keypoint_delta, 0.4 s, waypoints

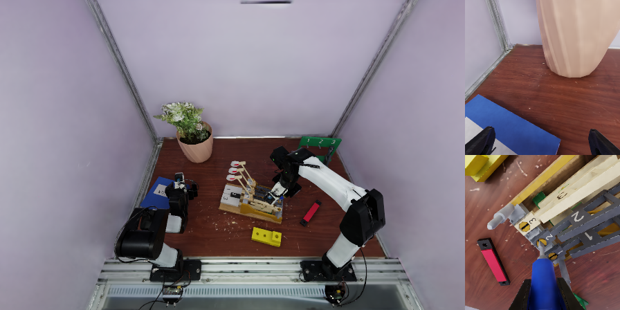R 212 735 394, 0 100 0, -62 -1 79, 23. L -257 789 482, -18 28 94, 98 8 17, 86. Camera 884, -1 77 64, 100 1 0

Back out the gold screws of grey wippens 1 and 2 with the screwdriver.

R508481485484501520507497509 L500500500500500500500500500
